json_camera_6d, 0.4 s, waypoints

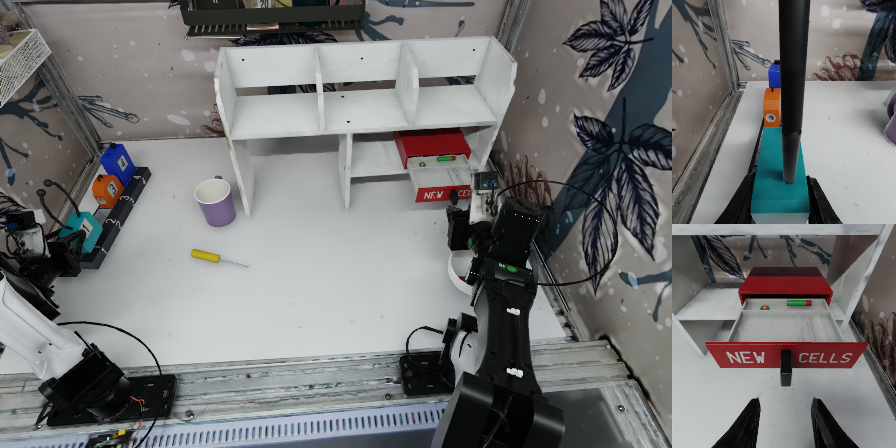R 248 -25 756, -10 -48 87, 99 -8 7, 37. L -555 24 793, 3 -63 78, 100 -2 -5, 34. Camera 712, -1 -65 -76
{"right": {"position": [0.248, -0.025, 0.756], "rotation": [-0.038, -0.871, -0.490, 0.994, -0.084, 0.072], "gripper": 0.037}, "left": {"position": [-0.555, 0.024, 0.793], "rotation": [-0.043, -0.779, -0.625, 0.999, -0.017, -0.047], "gripper": 0.034}}

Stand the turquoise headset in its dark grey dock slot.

{"right": {"position": [0.248, -0.025, 0.756], "rotation": [-0.038, -0.871, -0.490, 0.994, -0.084, 0.072], "gripper": 0.036}, "left": {"position": [-0.576, 0.031, 0.800], "rotation": [-0.062, -0.776, -0.628, 0.995, -0.002, -0.096], "gripper": 0.000}}
